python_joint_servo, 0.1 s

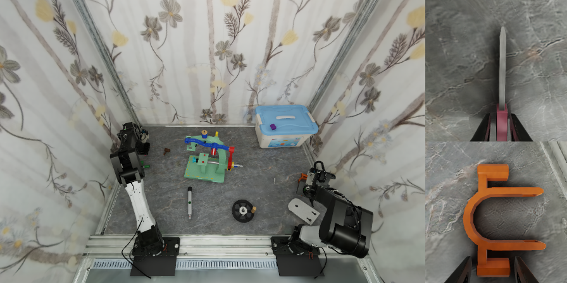R joints -27 78 27 -10 -2 -5, 256 -429 18, 46 -19 -87, -37 -93 0, 45. L joints 21 143 123 -58 6 24, 500 477 18, 23 -2 -97, -8 -100 0, 22. Camera -126 60 897, 63 0 -78, 0 -100 0
right.servo_j([-0.472, 1.354, 0.471, -0.172, -0.042, -0.092])
right.gripper.move(0.045)
left.servo_j([0.361, 2.496, 2.145, -1.013, 0.108, 0.421])
left.gripper.move(0.022)

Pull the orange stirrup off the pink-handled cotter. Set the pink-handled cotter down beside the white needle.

left.servo_j([0.356, 2.491, 2.143, -1.016, 0.108, 0.421])
left.gripper.move(0.021)
